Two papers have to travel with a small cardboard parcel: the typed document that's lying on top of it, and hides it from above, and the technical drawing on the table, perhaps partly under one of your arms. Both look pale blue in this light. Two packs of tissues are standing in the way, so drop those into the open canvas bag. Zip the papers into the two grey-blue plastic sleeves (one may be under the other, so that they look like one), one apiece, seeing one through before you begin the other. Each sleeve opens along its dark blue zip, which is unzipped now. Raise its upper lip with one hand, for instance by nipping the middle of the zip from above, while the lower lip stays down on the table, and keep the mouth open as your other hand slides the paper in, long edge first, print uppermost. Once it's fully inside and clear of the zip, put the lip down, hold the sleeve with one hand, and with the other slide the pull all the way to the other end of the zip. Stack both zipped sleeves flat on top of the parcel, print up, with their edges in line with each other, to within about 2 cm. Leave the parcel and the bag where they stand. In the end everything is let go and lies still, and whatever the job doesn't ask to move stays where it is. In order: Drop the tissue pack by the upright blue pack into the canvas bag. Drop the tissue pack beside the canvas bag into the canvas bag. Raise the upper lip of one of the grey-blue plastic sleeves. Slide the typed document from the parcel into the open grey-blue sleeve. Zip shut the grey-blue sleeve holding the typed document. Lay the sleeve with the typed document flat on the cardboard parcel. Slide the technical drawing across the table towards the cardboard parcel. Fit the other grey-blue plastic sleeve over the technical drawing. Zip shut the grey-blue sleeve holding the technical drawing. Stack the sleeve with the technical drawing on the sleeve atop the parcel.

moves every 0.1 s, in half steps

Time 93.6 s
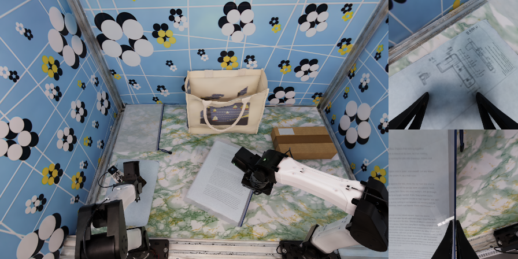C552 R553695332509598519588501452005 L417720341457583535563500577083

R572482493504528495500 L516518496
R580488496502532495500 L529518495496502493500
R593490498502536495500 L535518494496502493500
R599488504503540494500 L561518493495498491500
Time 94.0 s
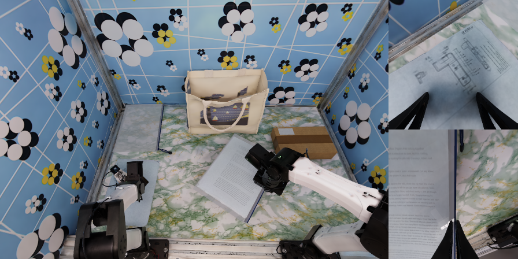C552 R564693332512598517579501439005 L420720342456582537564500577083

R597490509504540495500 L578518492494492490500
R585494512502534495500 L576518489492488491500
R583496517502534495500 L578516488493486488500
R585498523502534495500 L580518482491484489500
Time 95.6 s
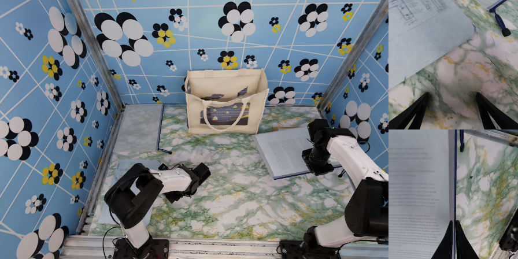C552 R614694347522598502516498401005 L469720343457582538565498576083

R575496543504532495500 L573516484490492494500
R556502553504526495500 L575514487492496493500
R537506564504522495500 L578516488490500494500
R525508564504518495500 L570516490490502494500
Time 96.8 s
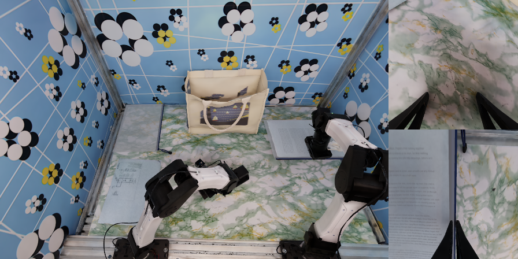C552 R624701366522598499499499400005 L505720347467583545576495565083

R504514516 L527518491489502504500
R501512511 L515518489489500504500
R500510504 L498496485489498504500
R499508503 L497474486489498504500
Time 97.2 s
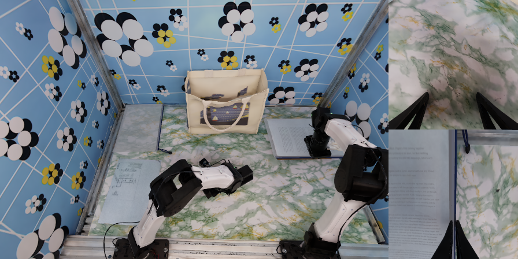C552 R624702367523597501499501400005 L509720348467583545577496564083

R499508503498502497514 L495456487490498503500
R499508503498502497511 L494446490492498502500
R500506500496502498507 L494444490492498502500
R503504498 L495452491494498501500
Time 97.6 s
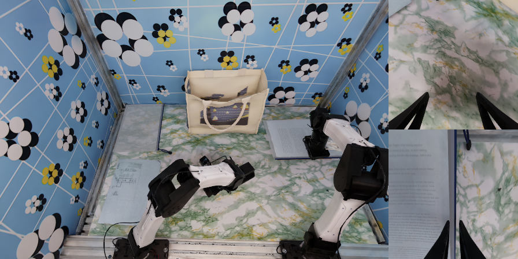C552 R624704368523597500498500400016 L510715347467584543577497564083

R506500499 L495456491
R504496500 L491462489495500503500
R504496500 L492462491
R502496499 L495458491
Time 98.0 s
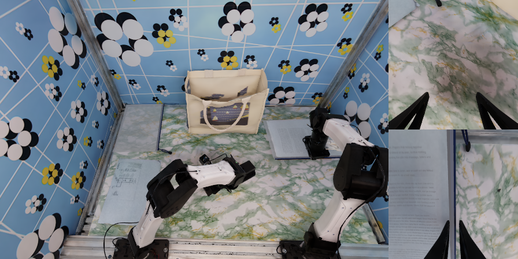C552 R624704368524597500498500400016 L509712347466584543577499564083

L496458493
L496458493
L496462493
L496468493
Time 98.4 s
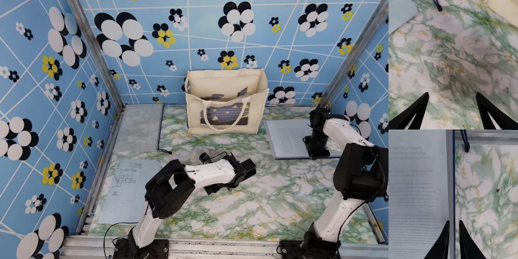C552 R624703367524597499498500400016 L509709347466584543577498564083

L496474493
L496476493
L496478493
L497480495
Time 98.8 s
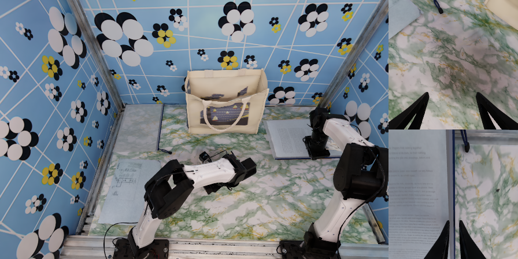C552 R624703367524597499498499400016 L509707347466584542577499564083

L497488495
L498498497
hold
hold
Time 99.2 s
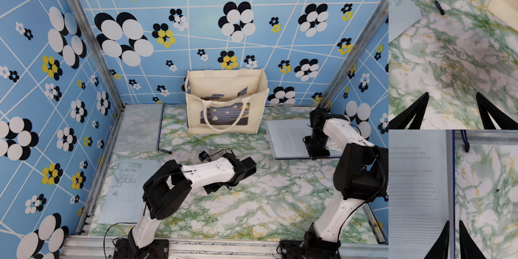C552 R624703367524597499498499400016 L509706346466584541577500564083

hold
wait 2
R500484500 L472502500495504503492
R500468500 L442502499489508504492
R500456500 L415502496485512506495
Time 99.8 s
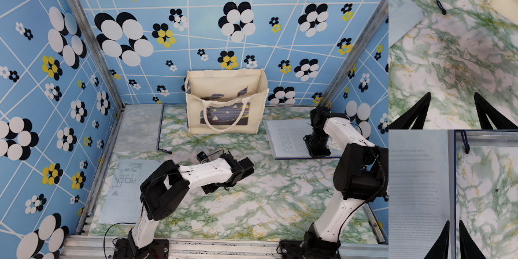C552 R624702368524597499498500400016 L506706345465585540578502563076

R498464497 L431500500489510504500
R488470486502494503500 L436502502489514501491
R475474480504490507500 L436508500486518503491
R467468478508486509500 L417510496483518507495
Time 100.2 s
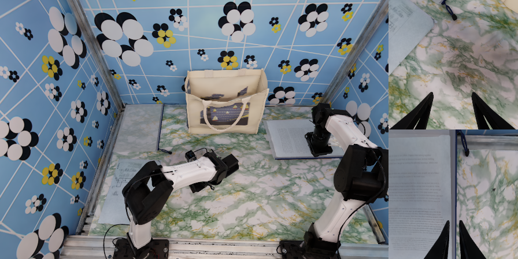C552 R624697368524597501499501400016 L492705344465587535581509558067

R468472479506486510500 L437506503489514504500
R457484476507482512500 L439506502489516504491
R447496472507476517500 L436508500486518503491
R434502469509472520500 L417510496482520505495
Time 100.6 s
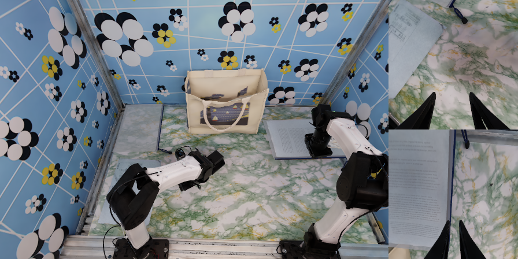C552 R618695364519598504507503400016 L480705344464588531583515553059

R449496483512476516500 L436506502489514504500
R448494490514476517500 L440508500489518504491
R446496489517474518500 L436510500487520505491
R436498481516470521500 L417510496483520507495
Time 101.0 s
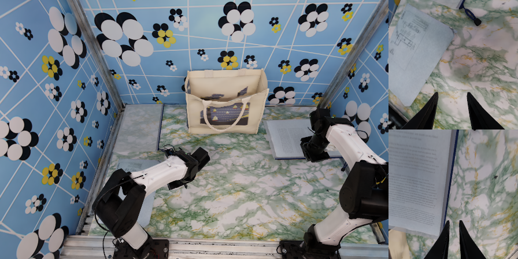C552 R612695362512599510516508402016 L471705343464589528586519548050

R446496487514476517500 L436506500489516504500
R447494491516476516494 L440506500489518504491
R443498489517474518494 L434510501487520505491
R434500480516470521500 L418510498482522505495
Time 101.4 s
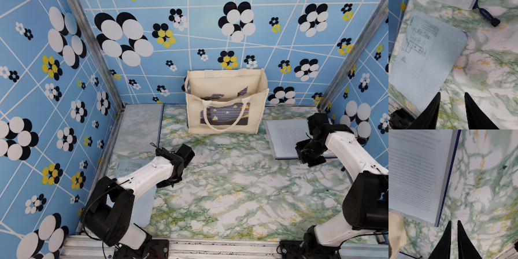C552 R604694357503599516527515405009 L457704343463590523587525541042

R449496487514476517500 L436510500487518505500
R448494490517476518500 L440508500487522505492
R443498489517474518500 L436510500487522505492
R434500480516470521500 L419510500485522506495
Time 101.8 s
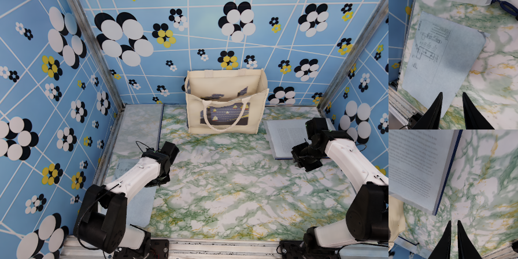C552 R597694354494598521535522409009 L445704342462591518589531534035

R445496488514474517500 L436508502489518504500
R446494489517474518500 L440508504489522504491
R442496487518474520500 L435510503487522505491
R434498480519470521500 L418510501485522506495
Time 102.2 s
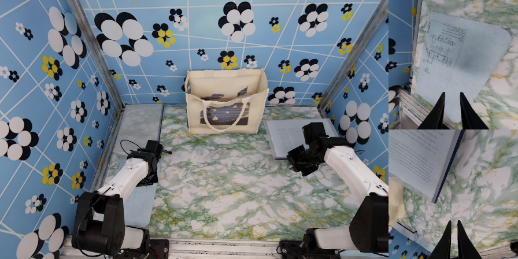C552 R590694351485596525543529415009 L433704341460591513590535526026

R446494487517476518500 L437508503489518504500
R446494489517474518500 L440508504489522504491
R443494489518474520500 L434508505489524504491
R434496480517470522500 L418506505487524505495
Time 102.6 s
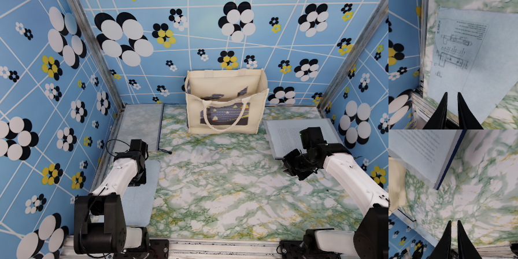C552 R583694348476593527550536421009 L422704340459591509590539518017

R445494485515474519500 L437508506491520505500
R445492488517474518500 L439508510491522505492
R442494487518472520500 L431508512490522506492
R434496480519470521500 L414508510488522507500
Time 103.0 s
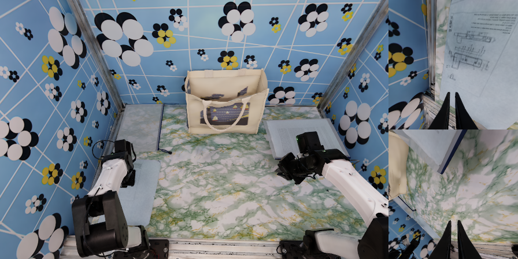C552 R576694345467590528556543429009 L411704338458590505590542509009

R445494485516476521500 L432508513491518505500
R445492488518474520500 L432502522492522507491
R441490485519472521500 L424500525492522507491
R431492479520468523500 L406500521491522508500
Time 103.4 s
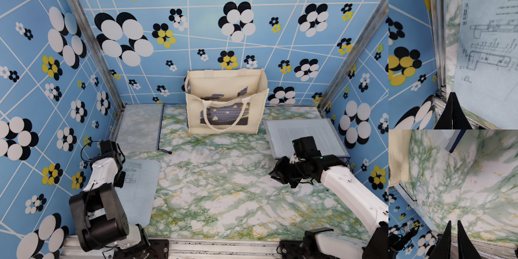C552 R569694342458586529560550438009 L400705337456590501590544499000

R445490485516474521500 L426502519494518506500
R436492484521470525500 L457502522498516505500
R425496481523464528500 L482502524504512502500
R409508473526456534491 L490502522505508502500
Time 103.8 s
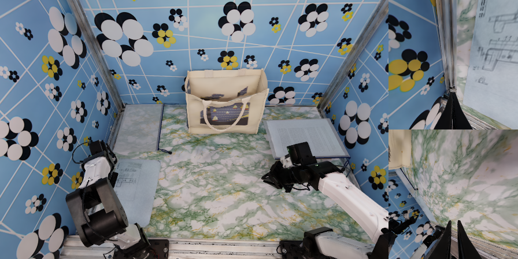C552 R560695338447581526563558449005 L394705337455589499589545493000

R406514480530454536491 L491502521505504502500
R414524494530456536500 L492502523506502503500
R423526502530458533500 L491502521506502503500
R432522511529464532500 L492502518505500502500
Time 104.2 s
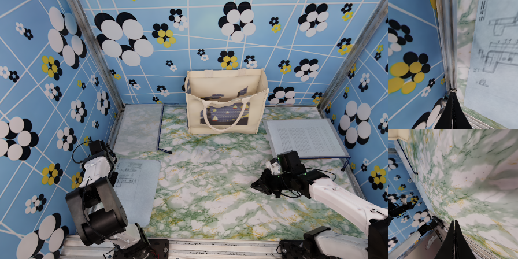C552 R551702335435573521564567462000 L393705338455589500589545492000

R450504510526472526500 L494500513
R457496509525476525500 L496500509
R460496507524478523500
R463506500519478521500
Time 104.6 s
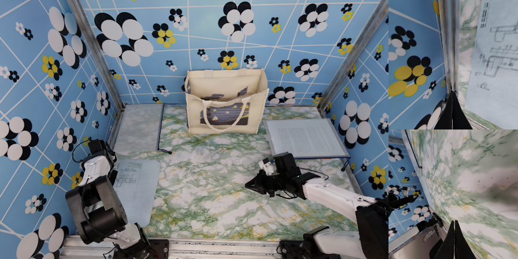C552 R545706337427566519561575474000 L392705340454589502589546493000

R468508495515478519500
R471502498516480516500
R473498497516482516500
R474500494516482516500
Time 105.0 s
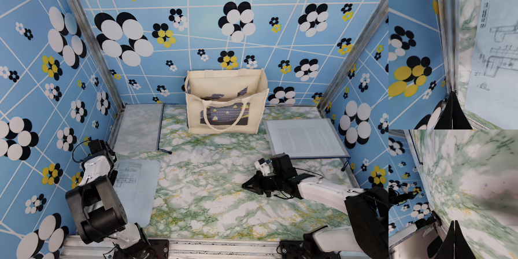C552 R543708337424563517560577479000 L393705340454589502589546493000

R474504491513482515500
R476502491511484515500
R482494492511486515500
R485490490510488513500
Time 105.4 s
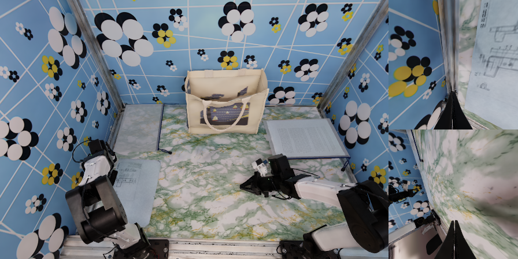C552 R541710338422561516558579483000 L393705340454589502589546493000

R488490491509490511500
R490492490508490509500
R490494487508490509500
R491494489504492507500
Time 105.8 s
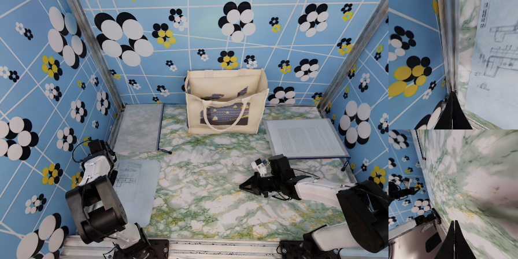C552 R540709337420558515557581486000 L393705340454589502589546493000

R494494494503494505500
R496494498
hold
hold
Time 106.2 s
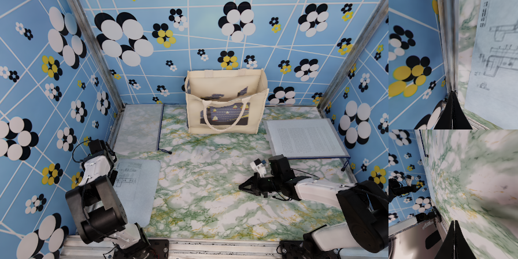C552 R540708336419556514555583489000 L393705340454589502589546493000

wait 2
L501520497
L500542496
L499562494
L501574490
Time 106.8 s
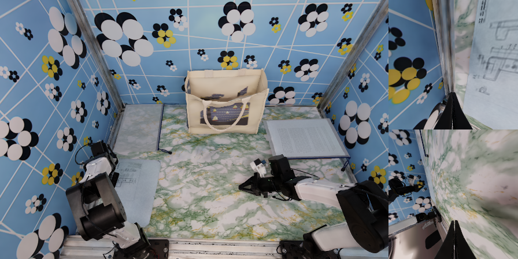C552 R540708336418556514555583489000 L393711339455589501589545492000

L497564495
L496552500506500503500
L493538504506498503500
L495532503506498503500
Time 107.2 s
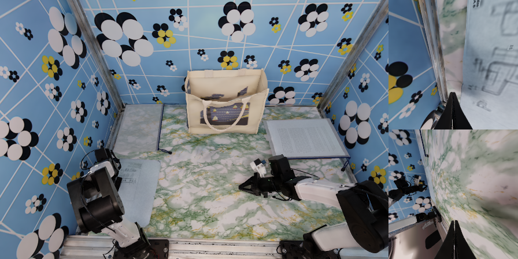C552 R540708336418556514555583489000 L393718339455589501589545491000

L494530501
L496530498
L499524494
L499516494
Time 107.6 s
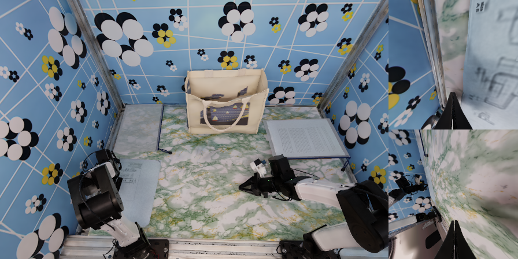C552 R540709336419556514555583488000 L392721340454589503588546493000

L512516484499496498500
L522516478497492499500
L537516479496492498500
L549516477496494498500
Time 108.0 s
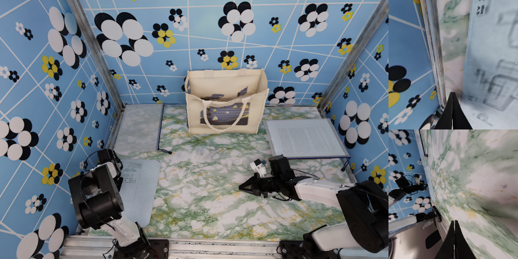C552 R540709336419556514555583488000 L393720340452588503588548494000

L556516477495494496500
L560514475497494495500
L570514474496492493500
L578514472496492493500
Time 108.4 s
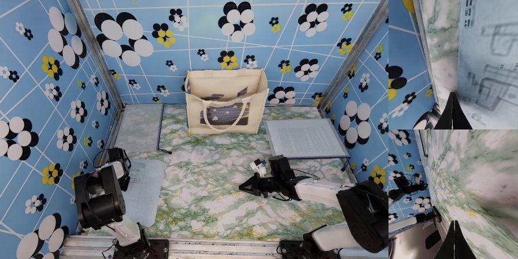C552 R540709336419556514555583488000 L401720342451587504587549494000

L583514471496492493500
L582514470496492493500
L579514469496492493500
L581514468496492493500
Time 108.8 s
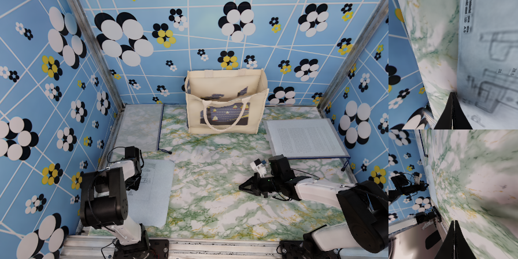C552 R540709336419557514555582488000 L413721343451587505586550492000

L579514469494492494500
L579514469493492492500
L573514470493490492500
L565514472493490492500
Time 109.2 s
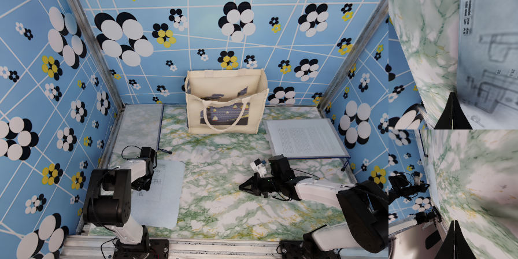C552 R540709336419557514555582488000 L423721343451587506586549491000

L552514475493490492500
L535514476494490494500
L530514476494490494500
L527514478494492494500
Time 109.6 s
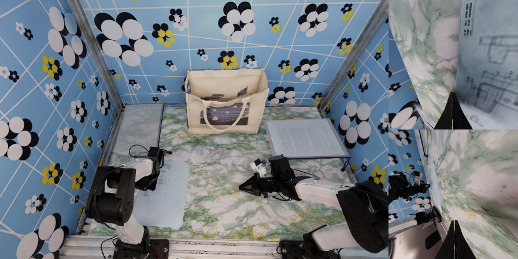C552 R540709336419557514555582488000 L430721343451587506587549492000

L528514477494494494500
L527514478494494494500
L525514479494494494500
L526514481493496495500
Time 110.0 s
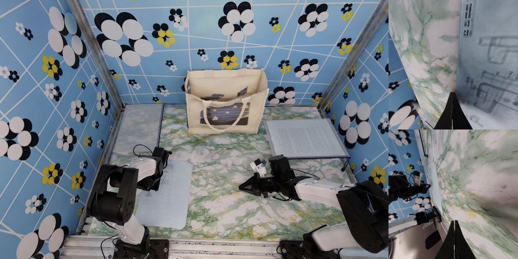C552 R540709336419557514555582488000 L433721342452587506587549493000

L526514481494496494500
L520514482494496494500
L512514481494494494500
L508514482494494494500
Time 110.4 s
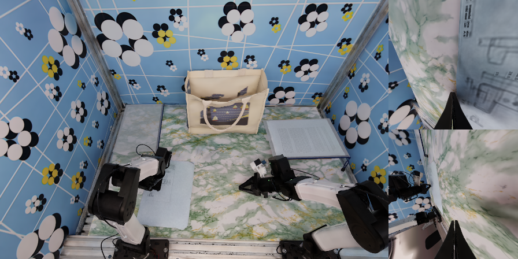C552 R540709336419557514555582488000 L435721342452587506587549493000

L508514482493496495500
L508514482494496494500
L508514482494496494500
L508514482494496494500
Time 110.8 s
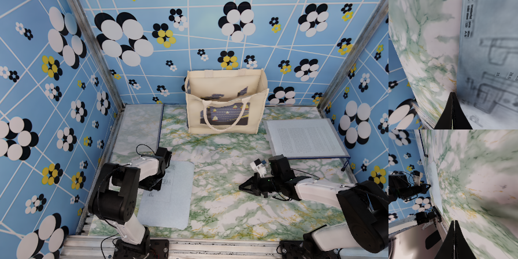C552 R540709336419557514555582488000 L435721342452587505587549494000

L508512482493498495500
L508512482493498495500
L508512482493498495500
L506512483493498495500
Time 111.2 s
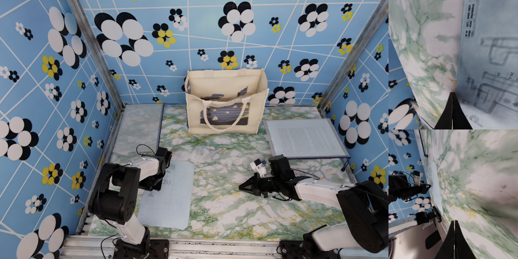C552 R540709336419557514555582488000 L435721342452587505587549494000

L506512483493500495500
L506512483493500495500
L506512483493500495500
L506512483493500495500
L505512484493500495500
L505512484493500495500
L505512484493500495500
L505512484493500495500
L505512484493500495500
L521512484493502495500
L534510483493502495500
L547510482493502495500
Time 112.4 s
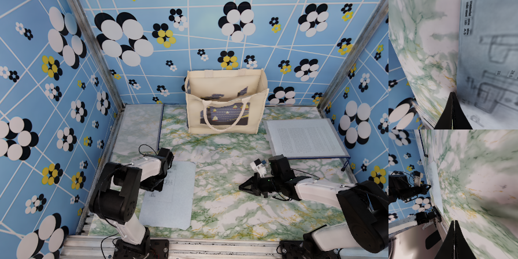C552 R540709336419557514555582488000 L438721341451587505587549492000

L553508484494498494500
L560508484496496493500
L568508487499496494500
L573508486499496494500
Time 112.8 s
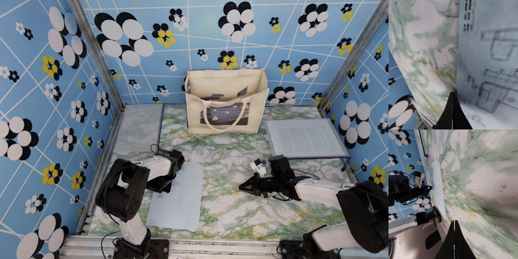C552 R540709336419557514555582488000 L447721340451587504587549489000

L575508490499496494500
L575508490499496494500
L576508492501496493500
L577508491501496493500
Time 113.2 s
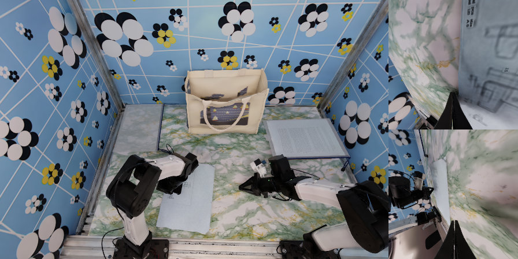C552 R540709336419557514555582488000 L457721338451587504586549487000

L577508493502496495500
L578508495502498495500
L578508495503498494500
L579508497503498494500
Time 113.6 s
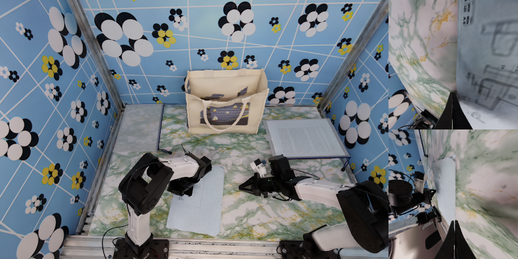C552 R540709336419557514555582488000 L468721337451587504586549485000

L577506498504498495500
L558506509506500494500
L538508518508502493500
L514494520508502493500
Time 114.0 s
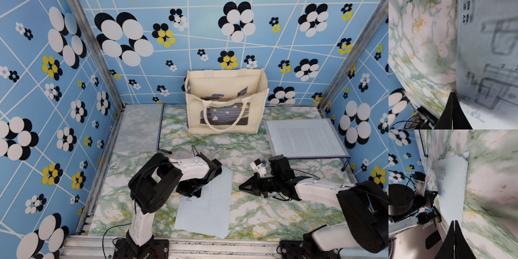C552 R540709336419557514555582488000 L477721335451587504586549483000

L506480522508502493500
L498468524508502493500
L492456527509502492500
L472446548516502488514
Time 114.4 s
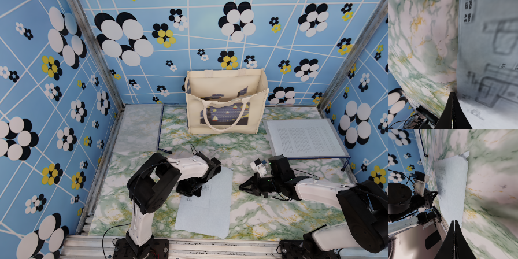C552 R540709336419557514555582488000 L477720335455589502588545484001

L452438566522504485509
L437436579526504485507
R485500486 L431442581527508487506
R472500470 L434446581527510487508
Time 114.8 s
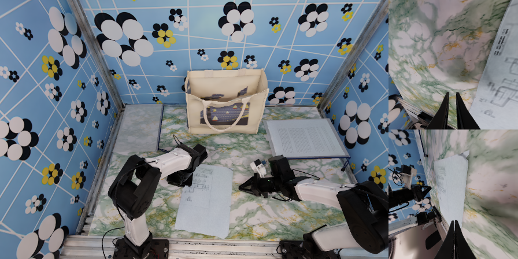C552 R540709336419557514555582488000 L470714343463593506592537491012

R461498460 L435448580528510489505
R458496462 L439448587530510488509
R457494469503506501500 L441450591530510488509
R456494472503508501500 L445452593530510488505
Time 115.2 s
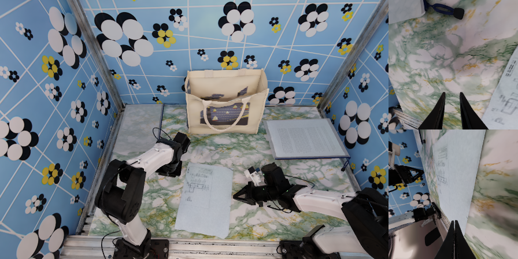C552 R532709326419557510556582489000 L460710354474596514596527495025

R457494474504510502500 L451454599531510489500
R458492475504510502500 L460452608531510489500
R458492475504510502500 L465448616532508491500
R457490476504510502500 L472454624531508494500
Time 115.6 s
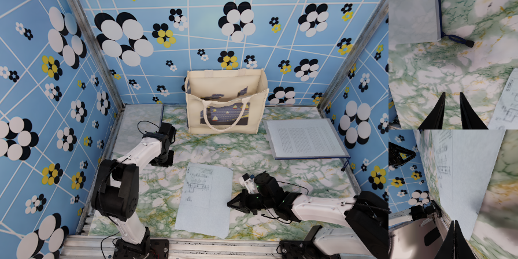C552 R525709318419558510557582490000 L454706366483596521598518496025

R456490475504510502500 L472468621526506497500
R458492475504510502500 L477474617523506496500
R458492475502512503500 L477472617524504498500
R458494475502512503500 L476470620524502498500
